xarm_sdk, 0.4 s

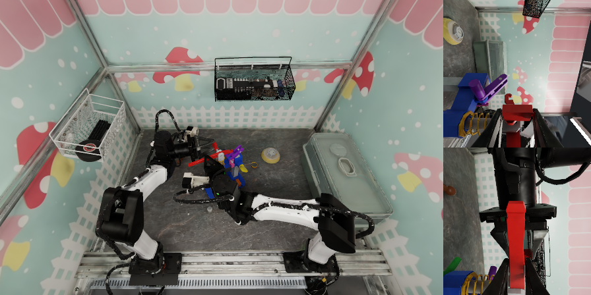R 301 97 293, 93 36 -4, 6 -5 100, 17. L 372 85 295, 21 -98 2, 0 2 100, 33. Camera -115 47 883, 63 -1 -78, -1 -100 0
right.set_servo_cartesian([300.7, 96.8, 292.6, 92.2, -4.2, 111.2])
right.set_gripper_position(155)
left.set_servo_cartesian([372.2, 84.8, 295.3, 88.9, 0.2, 11.9])
left.set_gripper_position(298)

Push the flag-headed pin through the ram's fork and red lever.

right.set_servo_cartesian([301.6, 98.9, 296.4, 93.1, -7.7, 111.1])
right.set_gripper_position(33)
left.set_servo_cartesian([372.3, 85.0, 295.3, 88.9, 0.1, 12.1])
left.set_gripper_position(183)
